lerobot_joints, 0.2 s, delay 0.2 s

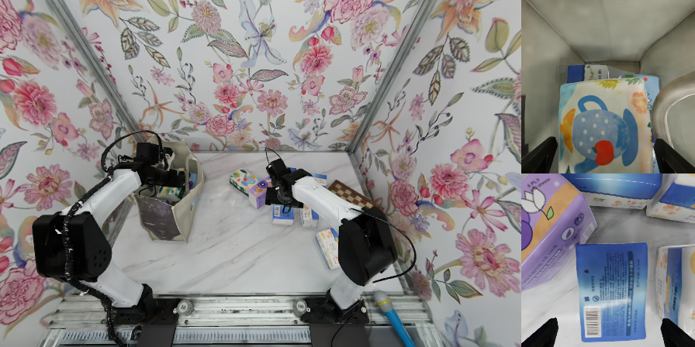R joints 28 100 78 -51 10 32, 354 -153 118, 33 -3 -94, -11 -99 -1, 94. L joints 0 99 79 -38 1 6, 437 305 157, 53 0 -85, -8 -100 -5, 94. Camera -59 -61 793, 64 0 -77, 0 -100 0
{"right_j1.pos": 27.6, "right_j2.pos": 100.2, "right_j3.pos": 77.7, "right_j4.pos": -50.6, "right_j5.pos": 10.4, "right_j6.pos": 32.2, "right_grip.pos": 99, "left_j1.pos": 0.4, "left_j2.pos": 98.7, "left_j3.pos": 78.5, "left_j4.pos": -37.7, "left_j5.pos": 0.8, "left_j6.pos": 5.7, "left_grip.pos": 99}

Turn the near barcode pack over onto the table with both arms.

{"right_j1.pos": 26.2, "right_j2.pos": 106.5, "right_j3.pos": 69.4, "right_j4.pos": -36.0, "right_j5.pos": 9.9, "right_j6.pos": 29.9, "right_grip.pos": 100, "left_j1.pos": -4.6, "left_j2.pos": 88.8, "left_j3.pos": 82.3, "left_j4.pos": -41.6, "left_j5.pos": -4.3, "left_j6.pos": 0.8, "left_grip.pos": 100}
